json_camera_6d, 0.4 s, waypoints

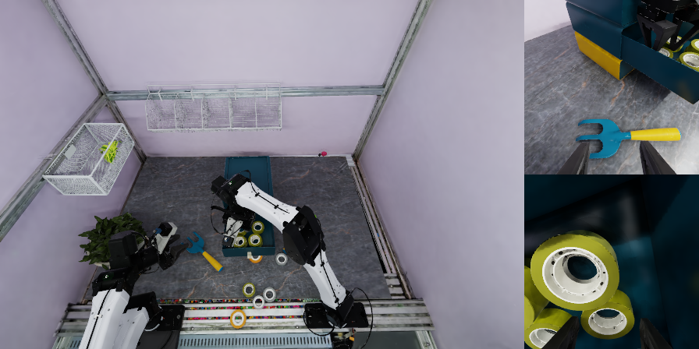R -82 200 856, -2 67 74, -95 -24 20, 56. L -282 234 787, 58 -18 79, 75 51 -43, 45. Camera 899, -1 -64 -77
{"right": {"position": [-0.082, 0.200, 0.856], "rotation": [-0.311, 0.703, -0.640, -0.950, -0.241, 0.197], "gripper": 0.056}, "left": {"position": [-0.282, 0.234, 0.787], "rotation": [0.328, -0.841, -0.431, 0.745, 0.510, -0.429], "gripper": 0.045}}

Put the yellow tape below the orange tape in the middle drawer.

{"right": {"position": [-0.082, 0.183, 0.834], "rotation": [-0.311, 0.701, -0.641, -0.950, -0.238, 0.201], "gripper": 0.055}, "left": {"position": [-0.282, 0.234, 0.786], "rotation": [0.328, -0.841, -0.431, 0.745, 0.511, -0.429], "gripper": 0.046}}
